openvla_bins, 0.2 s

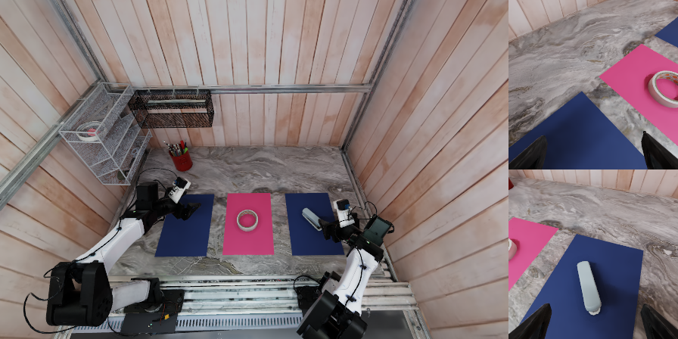R 293 186 818, -29 -29 91, 94 -27 22, 89. L -259 121 875, 56 -13 82, 75 50 -43, 89. Camera 890, -1 -64 -77

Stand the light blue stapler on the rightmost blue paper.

128 128 128 128 128 128 244 128 128 128 128 128 128 245
